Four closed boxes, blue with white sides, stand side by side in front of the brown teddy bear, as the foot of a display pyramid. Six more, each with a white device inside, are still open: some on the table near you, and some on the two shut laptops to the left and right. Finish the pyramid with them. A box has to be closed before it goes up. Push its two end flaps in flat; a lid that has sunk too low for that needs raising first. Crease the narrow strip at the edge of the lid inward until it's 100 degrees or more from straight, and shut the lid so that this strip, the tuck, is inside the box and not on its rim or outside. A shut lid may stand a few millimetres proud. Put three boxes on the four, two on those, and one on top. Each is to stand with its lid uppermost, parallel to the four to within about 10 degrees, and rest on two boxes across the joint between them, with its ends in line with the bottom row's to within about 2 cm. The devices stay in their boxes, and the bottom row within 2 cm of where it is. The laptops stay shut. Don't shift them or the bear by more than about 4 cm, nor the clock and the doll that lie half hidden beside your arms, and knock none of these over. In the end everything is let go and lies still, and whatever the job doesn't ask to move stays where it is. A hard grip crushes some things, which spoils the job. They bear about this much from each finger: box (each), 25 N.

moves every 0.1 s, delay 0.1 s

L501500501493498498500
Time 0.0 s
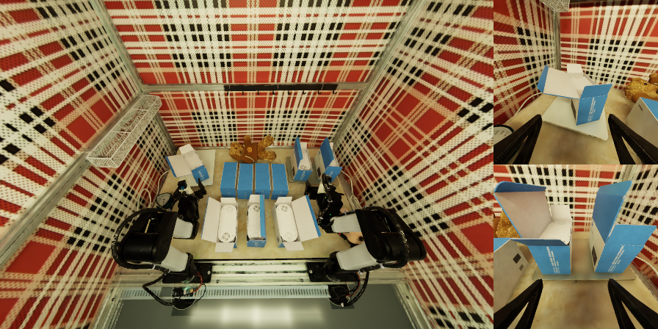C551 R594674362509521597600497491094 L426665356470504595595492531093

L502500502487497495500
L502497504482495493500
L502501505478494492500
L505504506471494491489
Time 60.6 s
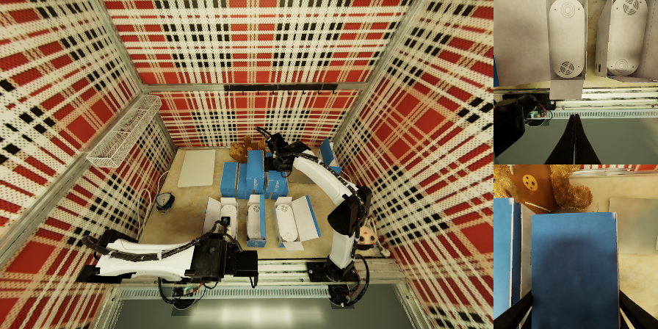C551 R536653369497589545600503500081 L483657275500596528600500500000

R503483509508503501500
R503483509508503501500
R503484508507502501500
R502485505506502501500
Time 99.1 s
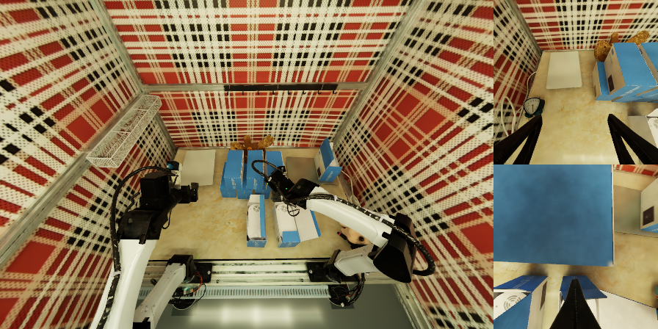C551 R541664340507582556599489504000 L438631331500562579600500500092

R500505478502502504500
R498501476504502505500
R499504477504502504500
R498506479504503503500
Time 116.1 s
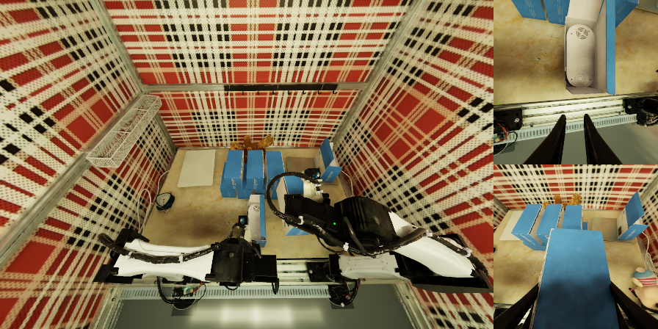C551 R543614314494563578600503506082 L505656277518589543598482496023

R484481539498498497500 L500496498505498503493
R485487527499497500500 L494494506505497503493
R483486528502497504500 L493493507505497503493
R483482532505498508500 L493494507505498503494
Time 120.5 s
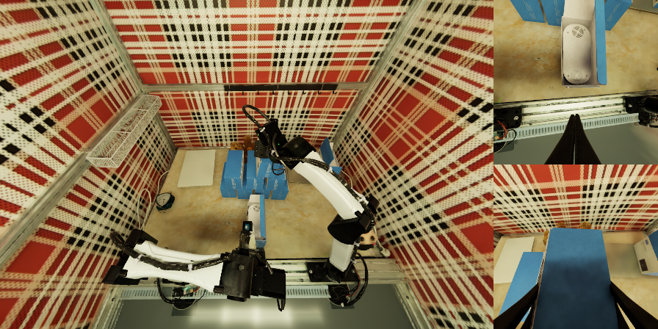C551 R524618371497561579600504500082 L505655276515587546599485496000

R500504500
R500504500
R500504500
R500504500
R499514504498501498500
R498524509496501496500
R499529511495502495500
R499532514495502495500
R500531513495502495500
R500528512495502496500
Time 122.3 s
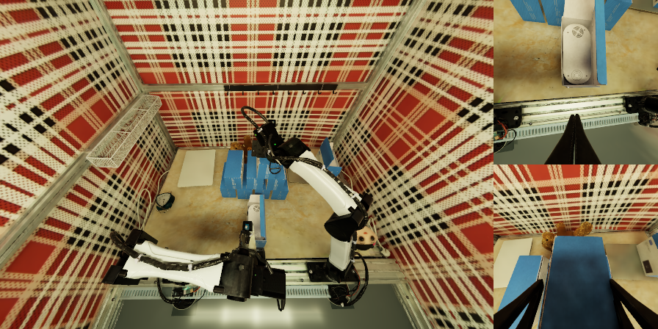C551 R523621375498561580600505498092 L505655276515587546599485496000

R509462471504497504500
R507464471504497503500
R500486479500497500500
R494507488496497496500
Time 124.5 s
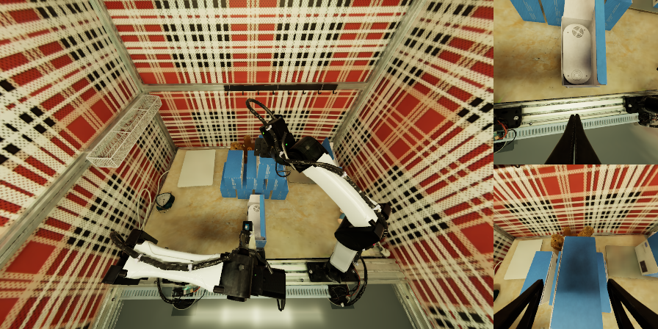C551 R523608365492556582599509504092 L505655276515587546599485496000

hold
hold
hold
R514496498499499500500 L505501511501503499500
R528491495497498499500 L511501522501506498500
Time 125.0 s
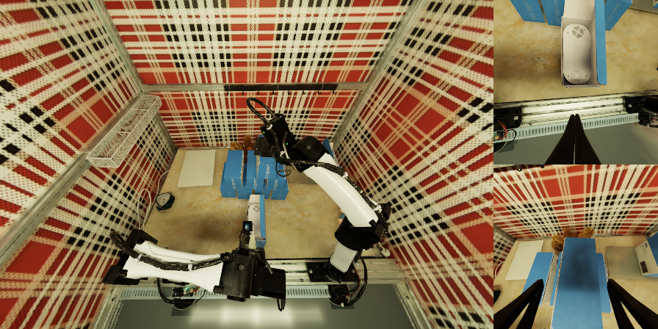C551 R523608365491556582599510504092 L505655277515587546599485496000

R528490493497497499500 L511502522501507498500
R536489493497497499500 L509506525501507500500
R537489494497496499500 L507511527501507501500
R540494496495496498496 L506514535500504502500
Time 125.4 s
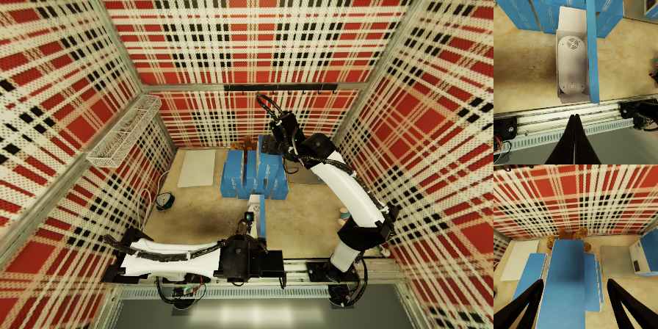C551 R533606366494558581600509502092 L508654286519586547598482494000

R541498498494496498500 L505515538500502502500
R539502497494496498493 L514513528500501502500
R538503495494495499500 L522513519500501503500
R537504494494495499493 L532513509499501503500
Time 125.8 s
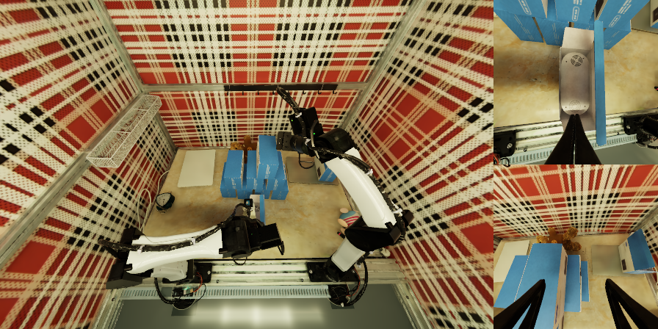C551 R548607369497562578600506499084 L508657298515587548599485498000

R537503494495495500493 L538507505
R535505494496494501493 L528503502
R535507494496494501493 L516502500500500500500
R533507495497494501493 L495503490500499500500
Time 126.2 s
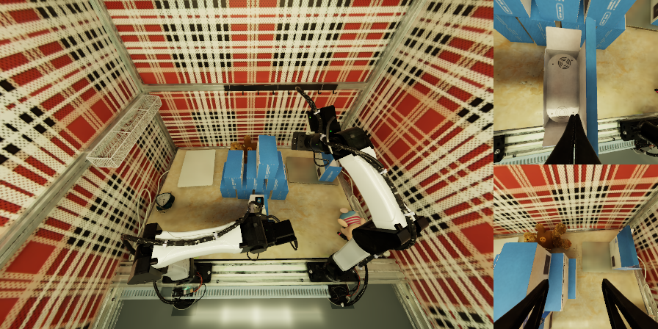C551 R562610369499568574600505497074 L516658299515587547599485497000

R532504497499494502493 L483502481500497500500
R530505497500494502493 L473504474
R530505497501494503493 L465504472500497501500
R529506497502494503493 L469505472501496502500
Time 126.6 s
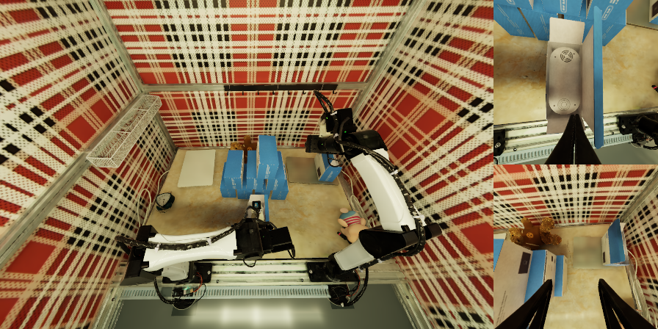C551 R576615370501571570600504495064 L511657292517587546598482498000

R529506498502494503493 L475507471501496504500
R528507498503494503493 L490519473501498504500
R527508499504494503493 L499529477501499503500
R527510498504494503493 L501539489502501504500
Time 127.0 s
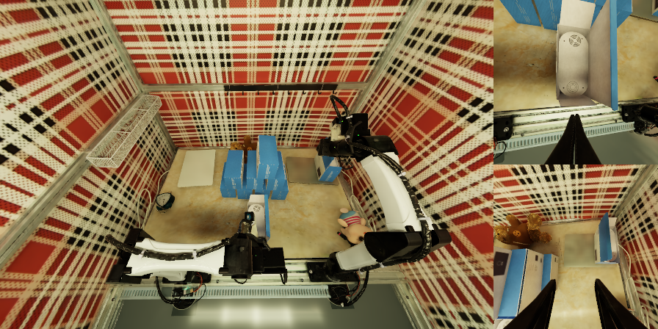C551 R589622370501573568600505493054 L507659283516588545598483498000

R526510498504495503493 L505544497503503503500
R526510499505495503493 L503532511503504504500
R526511499506494503493 L502516521503505504500
R525512499506494503493 L505508529503504501500
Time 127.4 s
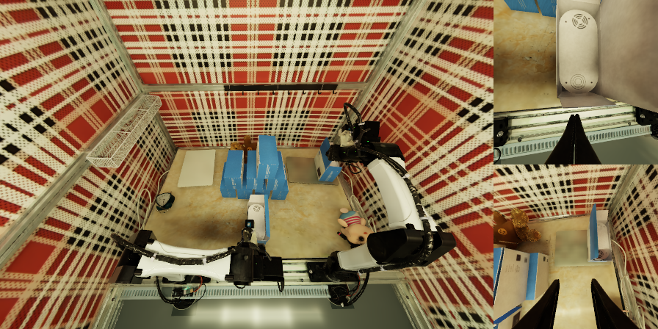C551 R601630369501575566599507490044 L507668284515588545599485497000

R525511499507494503493 L506510531503503500500
R523512499507495503493 L505517524502502500500
R523513497506496503493 L505522519501502500500
R513506498506495502493 L504520510
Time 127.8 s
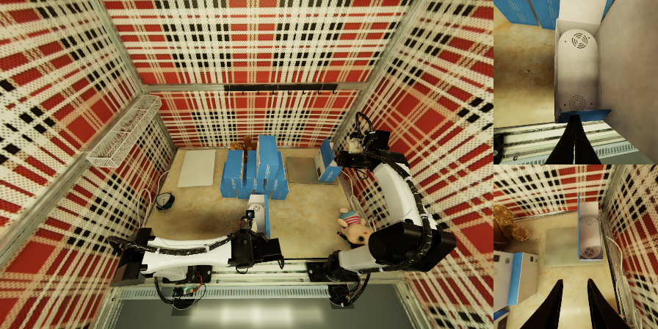C551 R613639368500575566599510488034 L508670293514587548599485498000

R512508499506495502493 L502524504500501501500
R514513500505496502493 L500528500500501502500
R513514499504496503493 L498528499499500503500
R516517498503497503493 L492523498499500507500
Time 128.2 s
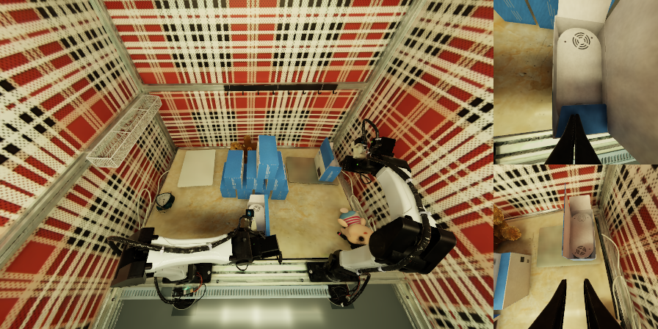C551 R620645366501575566598511486024 L508674294516586548599484497000

R517521499503497503493 L485522497498500510500
R512520500503497503493 L484522496498500511500
R504514501502496503493 L485506497498501510500
R496503504504495502494 L485491497498501509500
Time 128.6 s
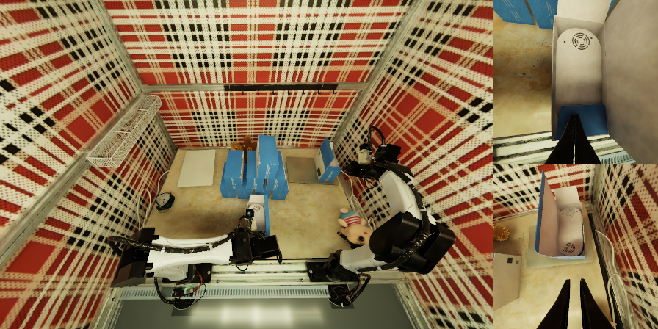C551 R626651365501576565598512484013 L508674294516586549599483497000

R494497504504494502495 L485482497498501509500
R494498503504495502495 L492476504501501503500
R494499502503495502495 L496478510503501499500
R494499502503496502495 L496482513504500498500
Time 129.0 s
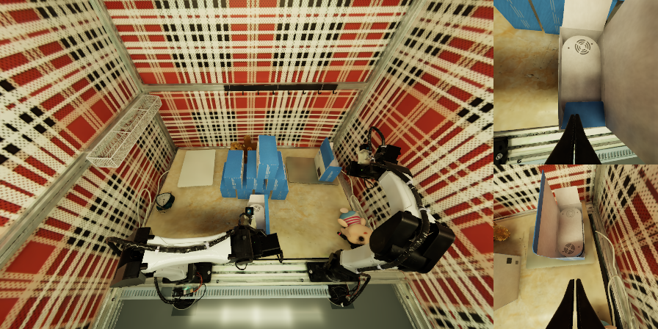C551 R626650366500574567598512486000 L506667295513587548599486498000

R495500501502496502500 L499485512505500498500
R496500500501498502500 L500488513505501498500
R498499499 L499491513506500498500
R499499499500499500506 L498492514506500498500
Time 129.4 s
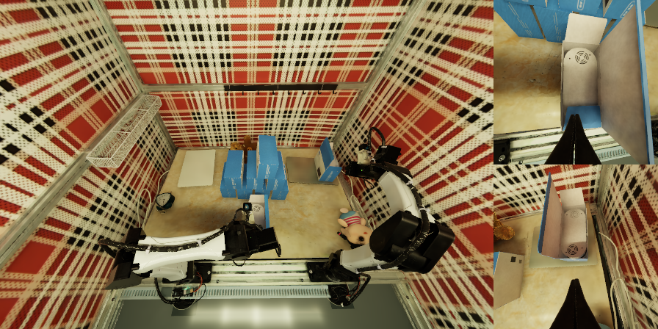C551 R624650366497573568598515489000 L505664298515585550599484498000

L498494512506500498500
L499496512505500498500
L498498512505500499500
L498500511505500499500
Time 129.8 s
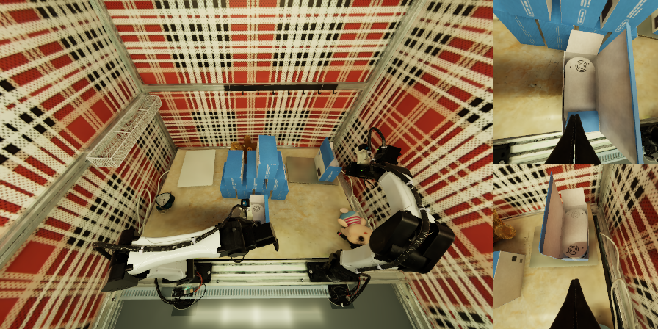C551 R624650366496573568598515490000 L505661301518583553598480499000

L498503508504500500500
L499504505503500501500
L500504504
L499504503
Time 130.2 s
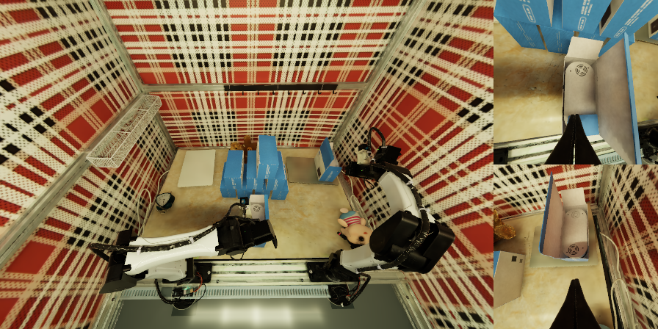C551 R624650366496573568598515490000 L504660302518582554598479498000

L499504503
L499504503
L500504503
L500503502
L500502501
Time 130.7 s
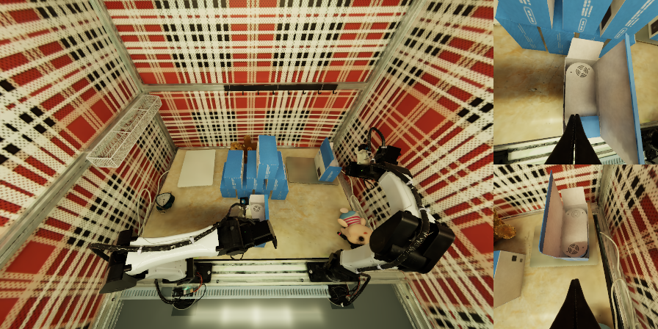C551 R624651366496574568598515490000 L504661303518581556598480498000

L500502501
L500502500
hold
hold
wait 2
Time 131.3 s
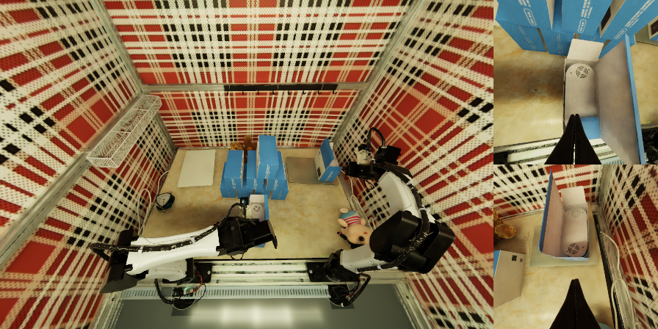C551 R624651366496574567598515490000 L504661303517581556598481498000

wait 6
L506496513503502497500
L513492526505504495500
L514492527505504494500
L515493530505504494500
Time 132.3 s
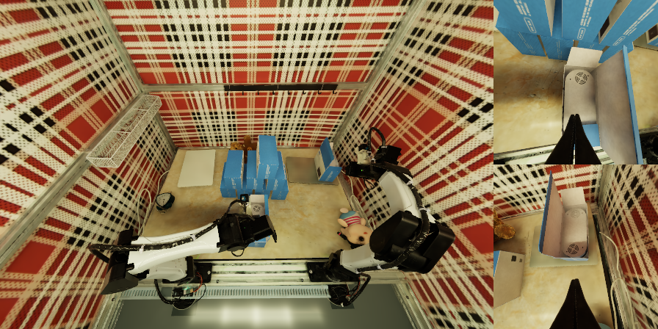C551 R624650366496574568598514490000 L505660310519579559598478498000

L514494532505504494500
L513494537505503494500
L513494539505502494500
L514495538504504494500
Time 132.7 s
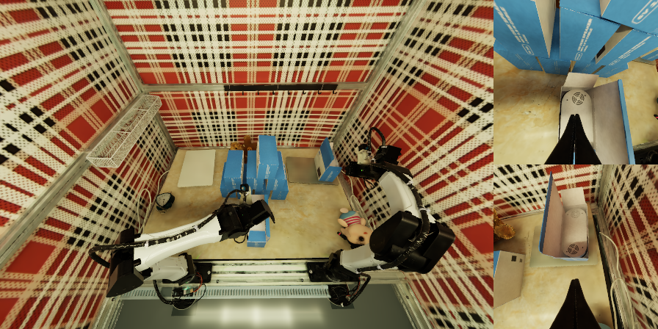C551 R624650366496573568598514490000 L506659322520575563597476499000

L514495538503504494500
L514494539502505495500
L515493539502505495500
L515491541502505495500
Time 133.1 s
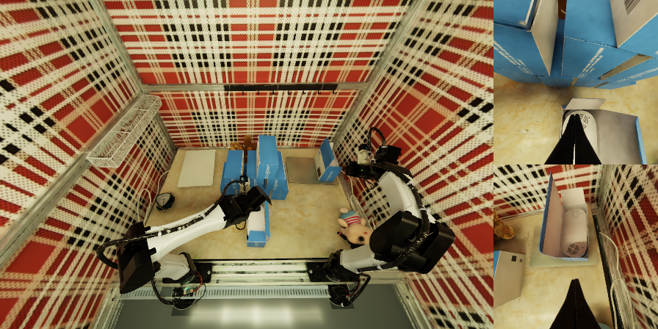C551 R624650366496573568598514490000 L505662334518575564597476500000

L513490542502504495500
L511489530502502494500
L511487518503500494500
L512494500503500493500
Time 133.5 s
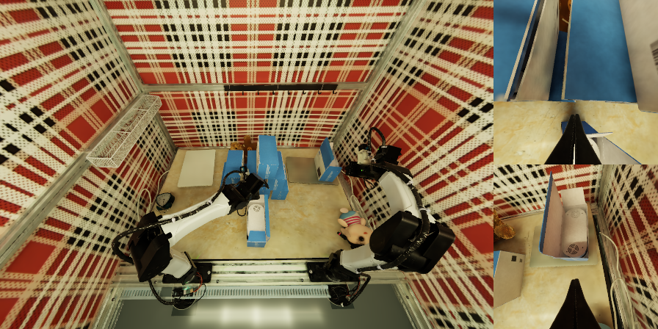C551 R624650366496573568598514490000 L504663344517575564597476502000

L512500493504500492500
L509506482503499494500
L505508473501499496500
L504500469502499495500
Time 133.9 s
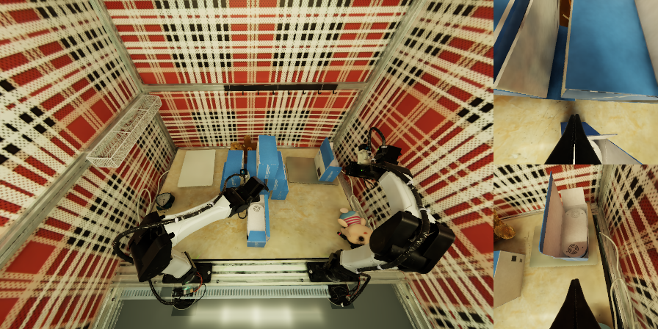C551 R624650366496573568598514490000 L505665342517573567597475503000

L504505462499501496500
L507511461498502496500
L508513464498502496500
L508513477500501495500
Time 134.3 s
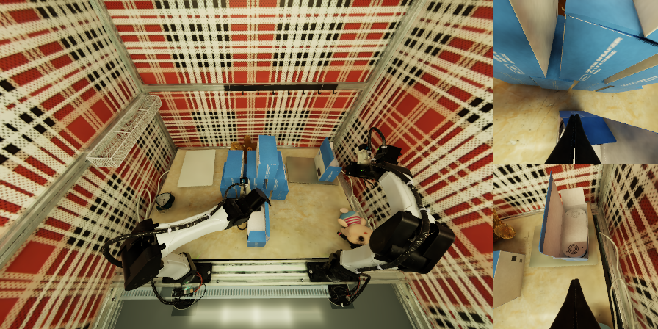C551 R624650366496573568598514490000 L506669330519574565597474500000

L509512487502501493500
L508515495503501493500
L507518497502501495500
L500519493498501500500
